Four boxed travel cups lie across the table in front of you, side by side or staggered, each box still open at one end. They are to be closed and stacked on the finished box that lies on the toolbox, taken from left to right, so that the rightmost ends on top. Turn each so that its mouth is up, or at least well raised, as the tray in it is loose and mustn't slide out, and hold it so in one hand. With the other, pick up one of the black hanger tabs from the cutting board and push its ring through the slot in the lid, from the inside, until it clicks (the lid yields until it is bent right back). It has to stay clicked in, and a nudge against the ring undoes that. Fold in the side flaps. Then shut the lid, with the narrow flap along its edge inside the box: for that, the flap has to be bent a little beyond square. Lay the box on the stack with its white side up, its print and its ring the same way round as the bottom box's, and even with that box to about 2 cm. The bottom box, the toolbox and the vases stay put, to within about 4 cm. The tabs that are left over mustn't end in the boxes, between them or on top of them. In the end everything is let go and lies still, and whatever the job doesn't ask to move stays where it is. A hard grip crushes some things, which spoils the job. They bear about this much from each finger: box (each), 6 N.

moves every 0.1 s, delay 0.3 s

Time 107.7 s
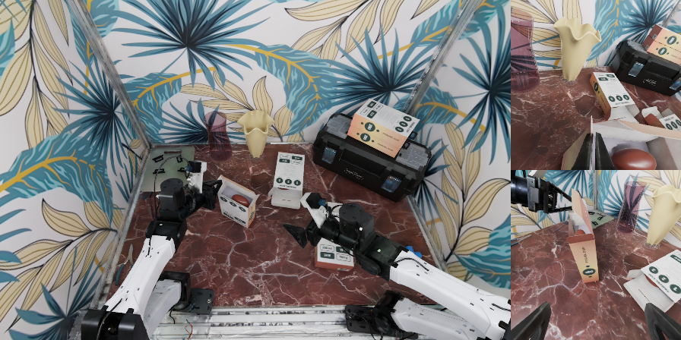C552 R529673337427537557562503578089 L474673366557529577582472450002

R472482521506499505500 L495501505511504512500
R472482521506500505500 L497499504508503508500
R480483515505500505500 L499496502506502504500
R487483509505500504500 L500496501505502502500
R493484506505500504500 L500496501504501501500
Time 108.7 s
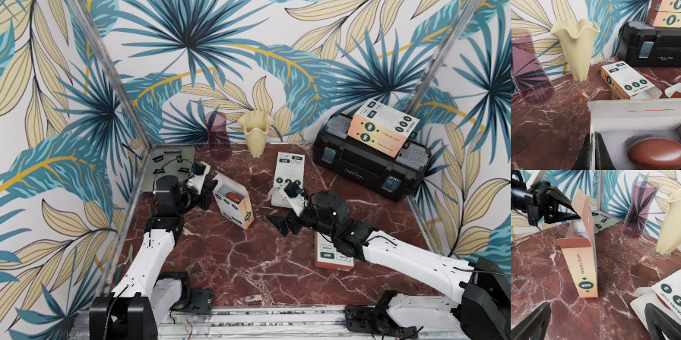C552 R517673345425537555560502580089 L470675369557531576580498441002

R498497501 L500496501503500500500
L500496501
R500502500 L500496501
L500496501
L500497500
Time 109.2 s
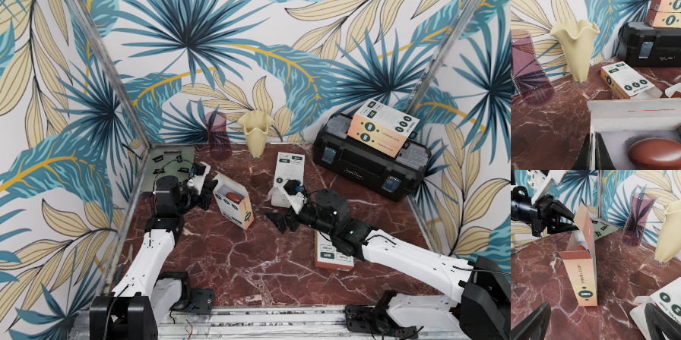C552 R515670346424533556560501580089 L470675369557531576580498440002

hold
hold
R492501507501500500500
R484501515502500499500
R476499522
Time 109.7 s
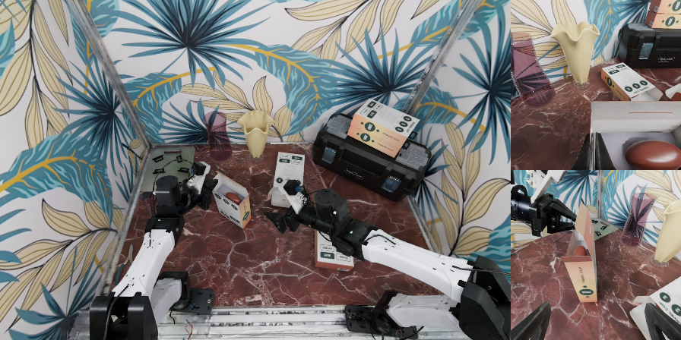C552 R515670346424533556560501580089 L470675369557530576580499440002

R474496525504500499500
R475493524504500500500
R476494522504499500500
R478495519503499500500
R479497516
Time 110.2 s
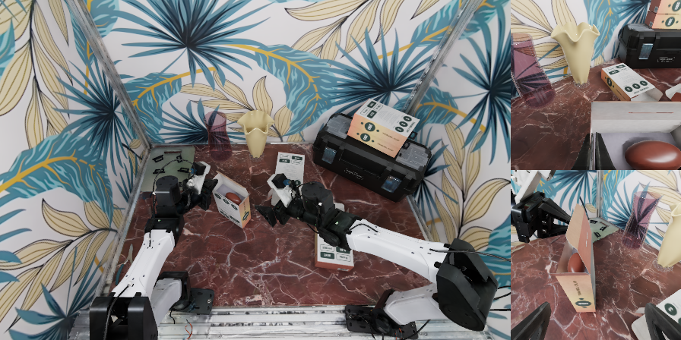C552 R508671353425534556560500580089 L470675369557529577580499440002

R480499514
R481502513
R485507511
R488513510
R490515508
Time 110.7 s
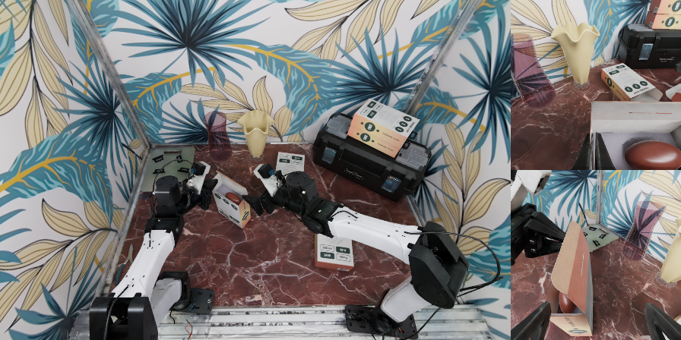C552 R499670360424532557559498580089 L470675369557529577580499440002

R491515508
R497506496
R503497485
R507493475 L501499501498500502522
R512491470 L501498501495500504522
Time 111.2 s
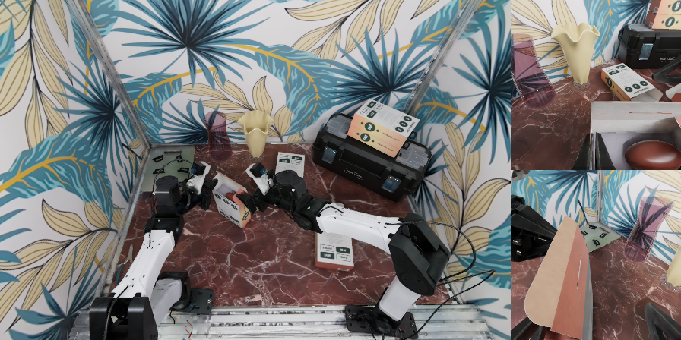C552 R494675364425534556559498580089 L470675369557529577580499440002

R510498476502501504500 L501498501490500507513
R506509483502502506500 L501498501486499509500
R500527492502502508500 L502506500483499509500
R495535497503501511500 L501515497481499509500
R489536504505501513500 L500520495483499507500
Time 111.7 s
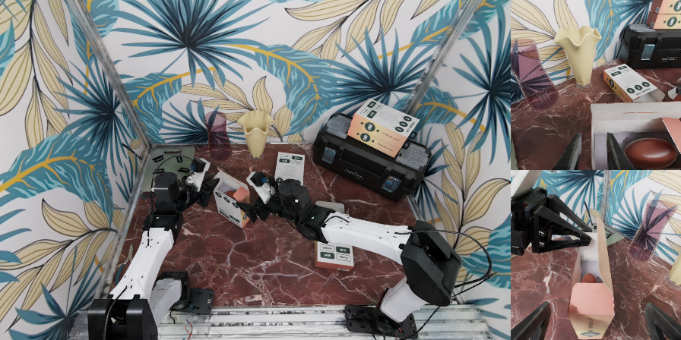C552 R495674355423532556558497581089 L470671370556531577581502441023

R486532507506501514500 L499520494486499505500
R484521510509501516500 L500517494490500503500
R483513512510501517500 L501513496492500502500
R485511512510501516500 L502510497493500501500
R485508512510500516500 L502509498494500501500
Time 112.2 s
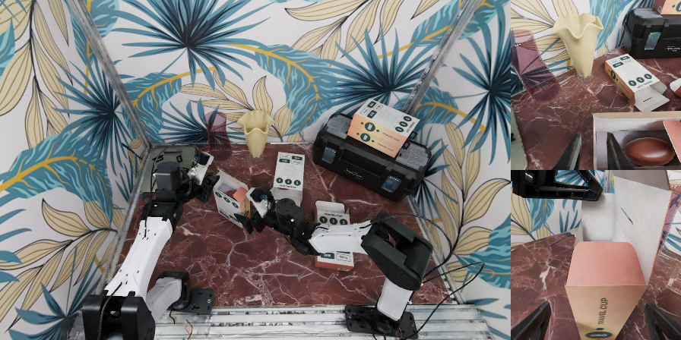C552 R491691355422524557559499581089 L470670371552543574581502441023

R490496509509500514500 L501507498495500501500
R495488504506500510500 L500504498497500500500
R500485501504500507500
R501487500502500505500
R501493500501500503500
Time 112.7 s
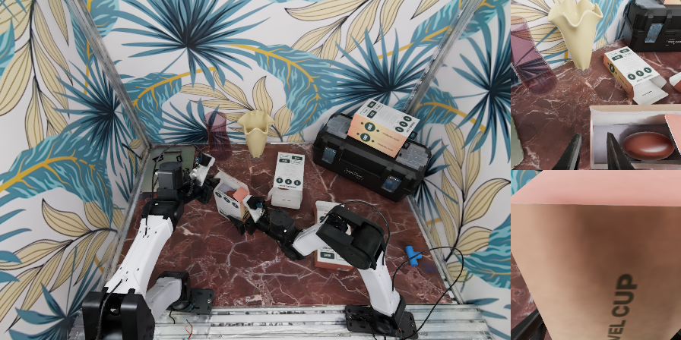C552 R485701359420509559559500581089 L470673370551548571581500441023

R501496500 L501498501
R501497500 L501498501
hold
hold
hold
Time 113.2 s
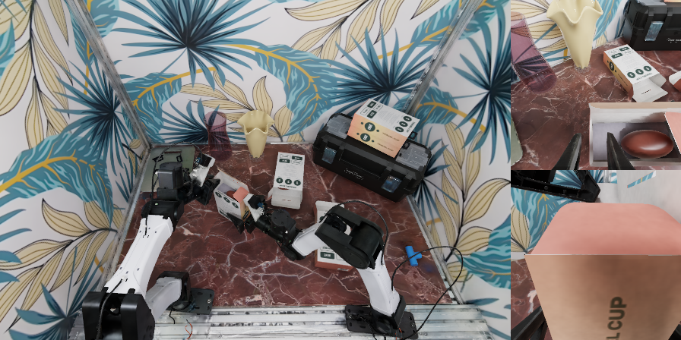C552 R485698360420503559559500580089 L470673370551548571581499442023

R501500500500500500465
R501500500500500500465
R501500500500500500481
hold
hold
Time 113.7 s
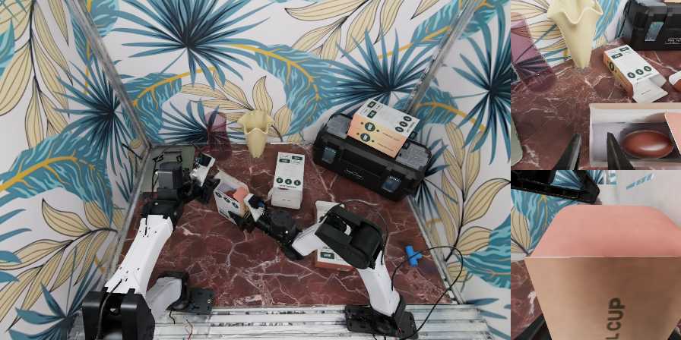C552 R485698360420502560560500580064 L470673370551548571581499442023

hold
L505499498500502500500
L510499496500504500500
L514500495500505500500
L514500494500505500500
L512503495499504500500
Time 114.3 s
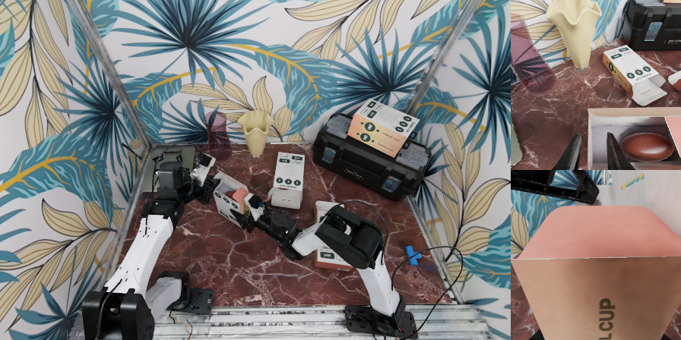C552 R485697360420502560560500580056 L471673369552548570580500441023

L509505495498504500500
L507509496497503500500
L505512496496502501500
L504511496497502500500
L502509496
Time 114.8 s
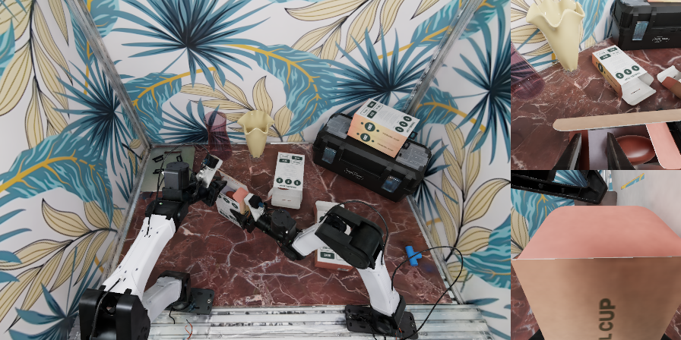C552 R485697360420502560560500580056 L476673368557548567576499436023

L500508497
L500508497
L500508497
L500508496
L500508497
L499507497
L499505498
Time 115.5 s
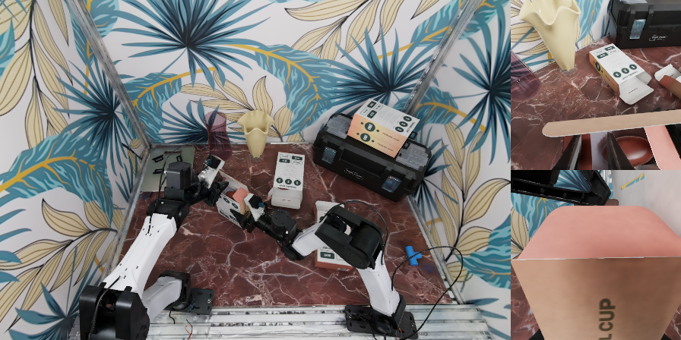C552 R485697360420502560560500580056 L478674367558549565575499434023

L500502499
hold
hold
hold
L498495499500496501500
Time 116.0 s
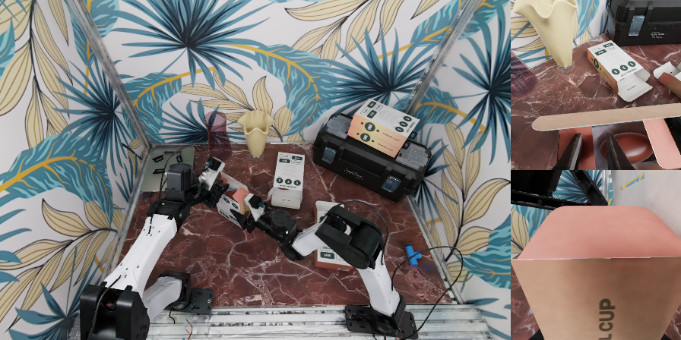C552 R485697360420502560560500580056 L478676367558550564575497434023

L496490498501493501500
L496485499501490501500
L495482502502489501500
L498483509501490501500
L501483516501492501500
L505484520501494501500
L506488522501495500500
L507490522501496500500
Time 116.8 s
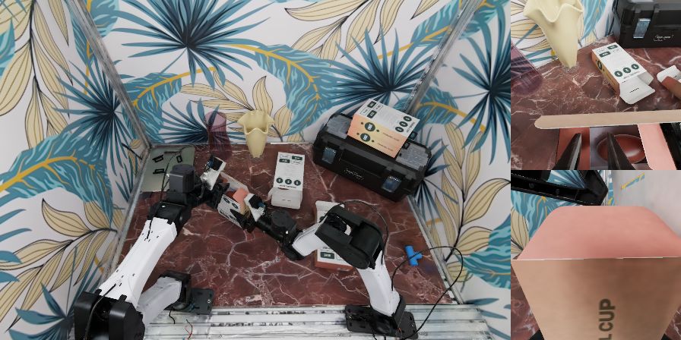C552 R485697360420502560560500580056 L478673366554550568579499439023

L507488522503496500500
L505485518504497500500
L502484513505497499500
L487481511505497499500
L475479510504497499500
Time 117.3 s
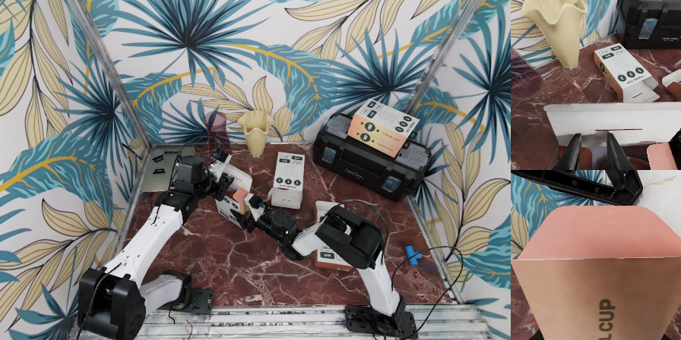C552 R485697360420502560560501580056 L482674372551553567580498440023

L460477517504498499500
L453478521504500499500
L450483526504501500500
L450490528503503500500
L452499526503500500540
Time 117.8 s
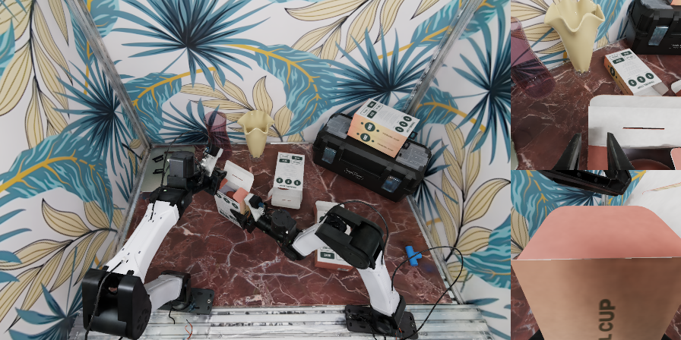C552 R485697360420502560560501580056 L473670377548551571583498445023

L453504524504497500540
L455513520506491500531
L454518520508486500511
L453528519508482500506
L452533520508479500500
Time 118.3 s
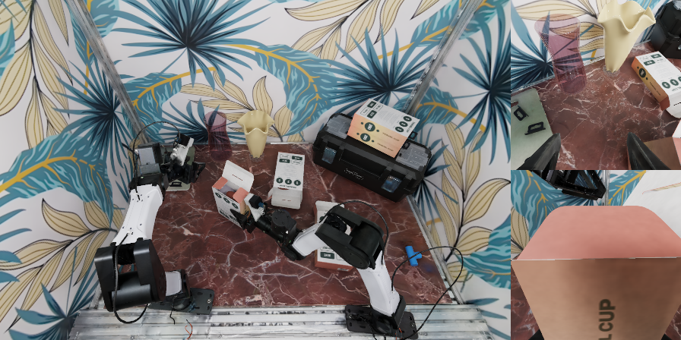C552 R485697360420502560560501580056 L451671387544550575587497451064

L453534521508478500500
L455532520509478501500
L458532519509480501500
L461533518509482502500
L464535517509484502500
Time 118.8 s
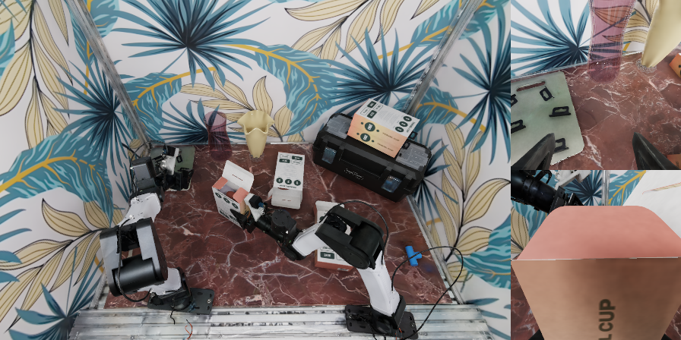C552 R485697360420502560560501580056 L435688392528547583595497470072

L467537515509485503500
L470531513509486503500
L472525512510487503500
L477507511510490503500
L482495509509493503500
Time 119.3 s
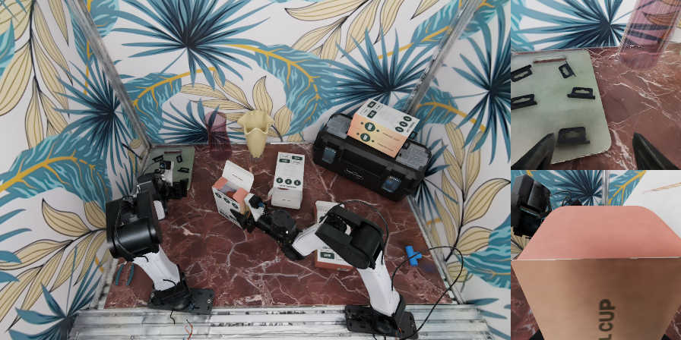C552 R485697360420502560560501580056 L425710395514546587599496486072

L487487507507495503500
L489489505505496502500
L490494503503496501500
L491495503502496501500
L492497502501497501500
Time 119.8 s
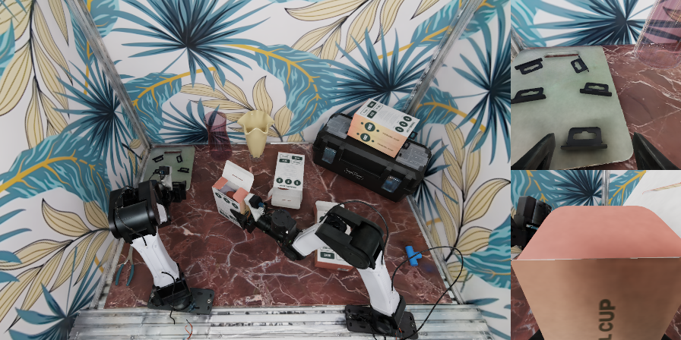C552 R485697360420502560560501580056 L422715397508541591600499492072

L495499501
L497499501
L499499502
L500499502
L500499502
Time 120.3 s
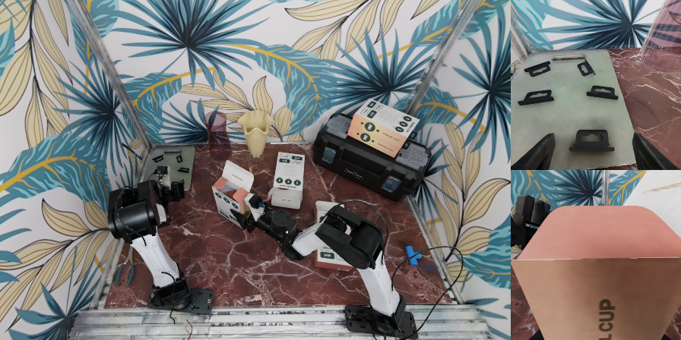C552 R485697360420502560560501580056 L419714397504540592600500495072

hold
hold
hold
hold
hold
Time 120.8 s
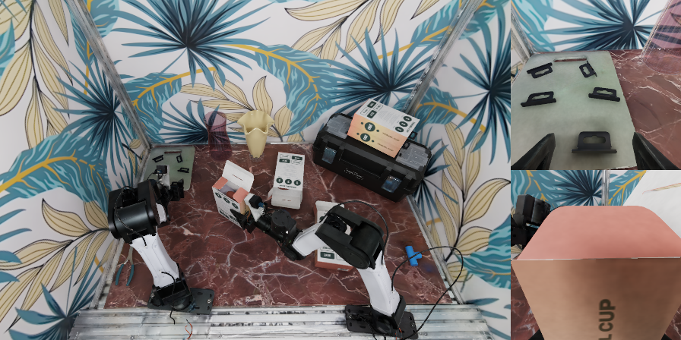C552 R485697360420502560560501580056 L419714398504539592600500496072

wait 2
L501510499
L501518498
L501522498
L501520499
L500512499
L500509499503500501500
L501504499503500501500
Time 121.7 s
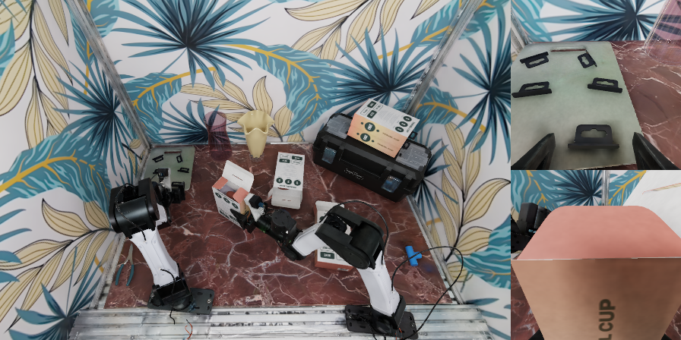C552 R485697360420502560560501580056 L419720398504542591600499496072

hold
L501501498
L501502497
L501502497
L502503497
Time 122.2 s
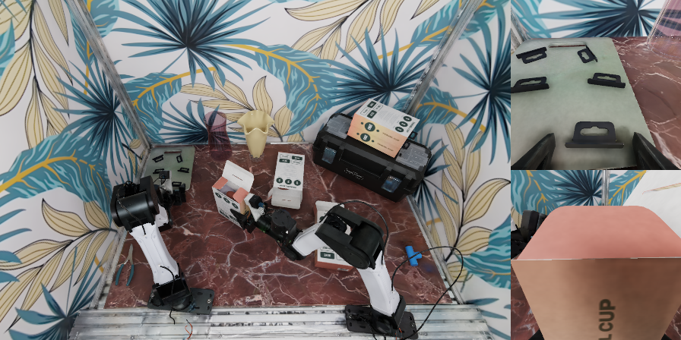C552 R485697360420502560560501580056 L419722398504540592600500496073

L501503497
L501502498
hold
hold
hold
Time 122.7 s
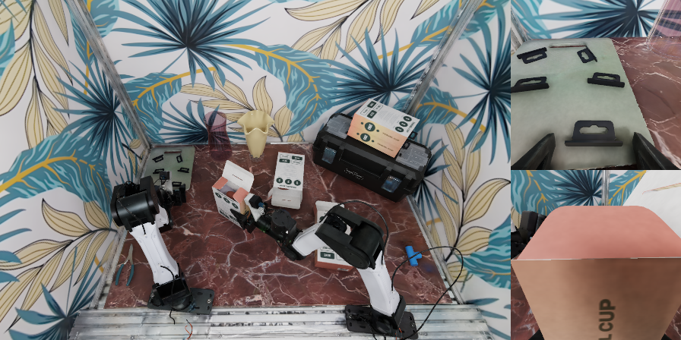C552 R485697360420502560560501580056 L419723398504539592600500496073

L500501499500500500471
L500501499500500500471
L500501499500500500484
L500501500500500500493
L500501500500500500493
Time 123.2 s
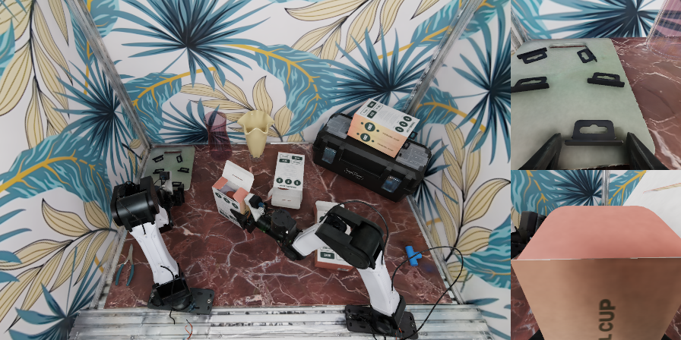C552 R485697360420502560560501580056 L419723398504539592600500496056

L500501500499500500493
L499489503503500501490
L498477506506501502490
L503464503503502503490
L508450500501504503490
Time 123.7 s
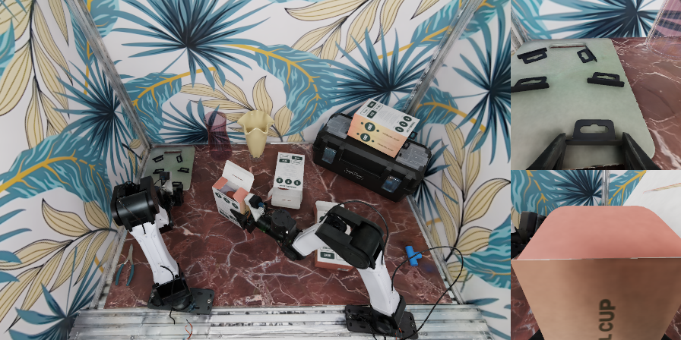C552 R485697360420502560560501580056 L419723397504539592600500496051

L516439493495507503490
L524443486489510502490
L534453480481514502490
L542459477477517503490
L548463471474519504490
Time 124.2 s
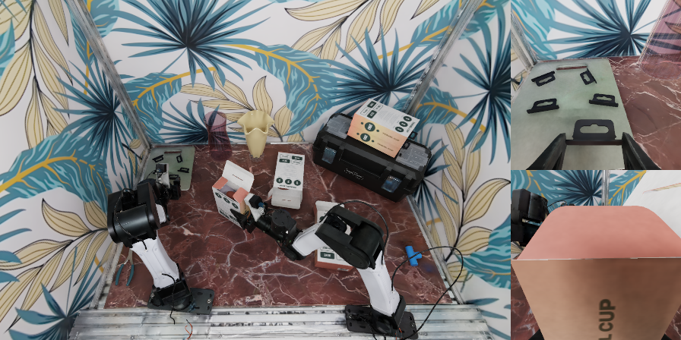C552 R485697360420502560560501580056 L420707397504537593600503495051

L550465466473520505490
L550465462473521505490
L549464460473521505490
L549462457473521506490
L549460455474521506490
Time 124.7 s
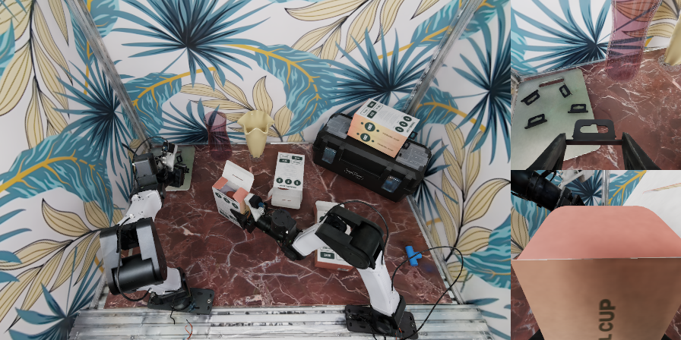C552 R485697360420502560560501580056 L434684393518554583597506475051

L548466454473518508490
L546475453472515509490
L544490451470510511490
L540496450470507513490
L538502450471502516490
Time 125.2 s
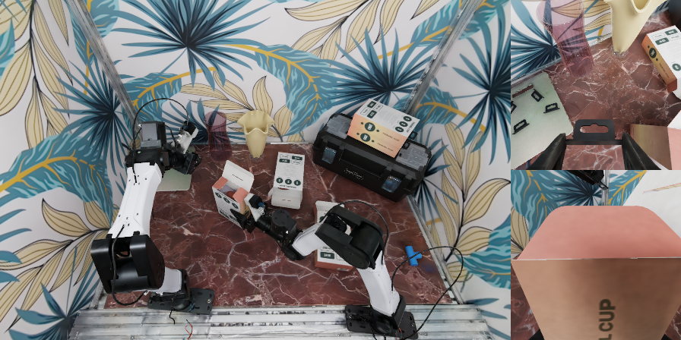C552 R485697360420502560560501580056 L453663385532572561587504450051

L536504451472499517490
L531506454475496517490
L524505459477494516490
L513505470482494514490
L505506479487494511490
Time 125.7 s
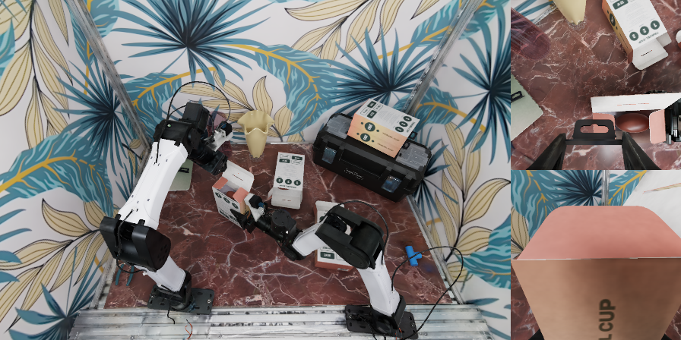C552 R485697360420502560560501580056 L475661373526591532578500438051

L501508486490495509490
L502508491492496507490
L501503494495498505490
L500499493497499504490
L496495492
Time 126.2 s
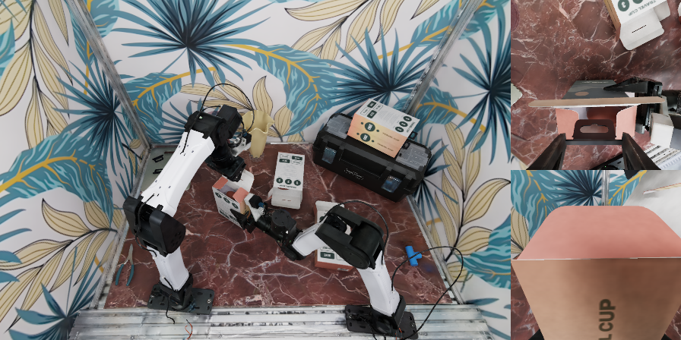C552 R485697360420502560560501580056 L484665367513598515581498441051

L496492492
L496493492
L497493492
L497495493
L498496495
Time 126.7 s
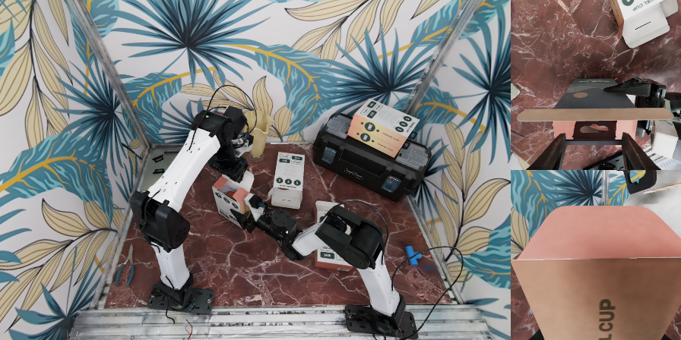C552 R485697360420502560560501580056 L485667367510599512582499442051

L498498497
L499498498
hold
hold
hold
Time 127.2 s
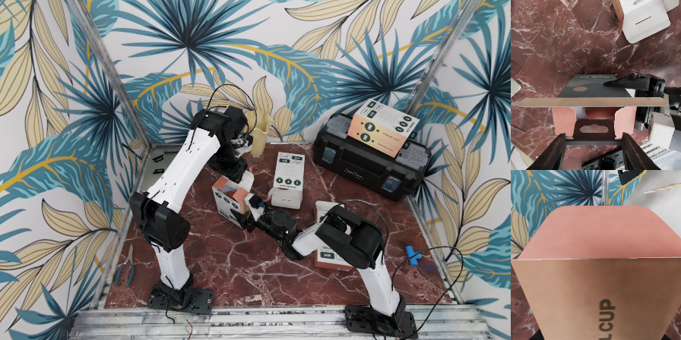C552 R485697360420502560560501580056 L484666365509599511582499442051

L502501502
L503503504
L504504506500500500490
L505506509
L506508511499500500490
L507510512
L506510510
L505507508
L504504506
L504504506
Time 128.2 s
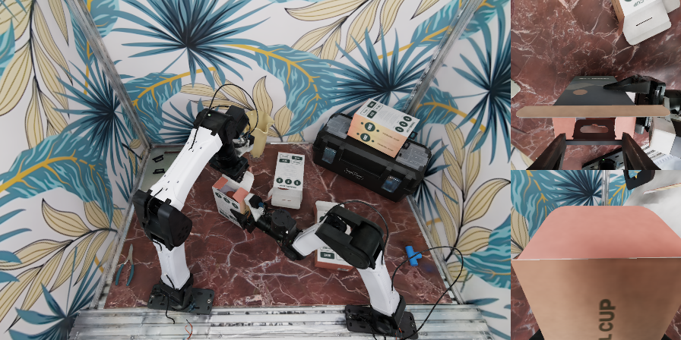C552 R485697360420502560560501580056 L485667367508599510581499442051

L504504505
L503505505
L503504504
L502503503
L501501502
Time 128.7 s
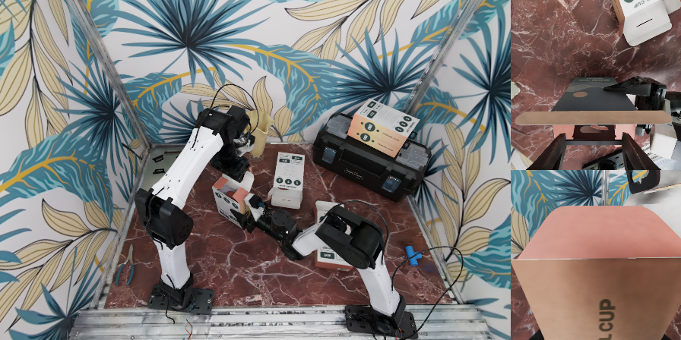C552 R485697360420502560560501580056 L486668368508599510581499442051

hold
hold
hold
hold
L501501502
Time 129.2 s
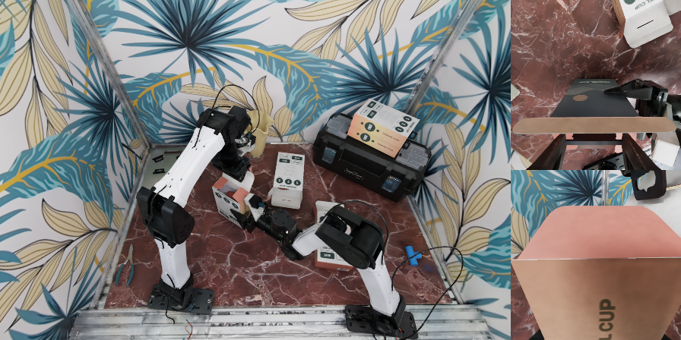C552 R485697360420502560560501580056 L486669369508599510581499442051

L503502504
L504503505499501501490
L504503506
L504503505
L504503502
L504503502
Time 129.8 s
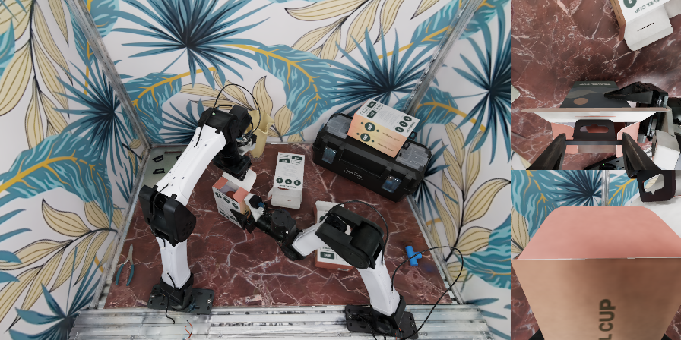C552 R485697360420502560560501580056 L487669370508599510581499442051

L504503501
L504503503
L505503504
L504504503
L504506503499501500490
